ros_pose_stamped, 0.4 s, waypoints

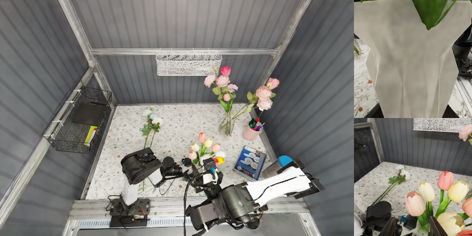R 94 -23 340, 93 31 -22, 31 -95 -1, 40. L 160 -57 92, 6 -99 -12, -100 -6 -1, 61. Camera -122 65 891, 63 -2 -78, -3 -100 0
right_pose: {position: {x: 0.0941, y: -0.0227, z: 0.3395}, orientation: {x: -0.770, y: -0.121, z: -0.618, w: 0.104}}
right_gripper: {position: 0.0397}
left_pose: {position: {x: 0.1598, y: -0.0567, z: 0.0924}, orientation: {x: 0.542, y: -0.514, z: 0.487, w: 0.452}}
left_gripper: {position: 0.0608}

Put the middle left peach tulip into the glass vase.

right_pose: {position: {x: 0.0861, y: -0.0250, z: 0.3242}, orientation: {x: -0.755, y: -0.140, z: -0.635, w: 0.088}}
right_gripper: {position: 0.0405}
left_pose: {position: {x: 0.1581, y: -0.0547, z: 0.0866}, orientation: {x: 0.550, y: -0.514, z: 0.478, w: 0.452}}
left_gripper: {position: 0.0444}
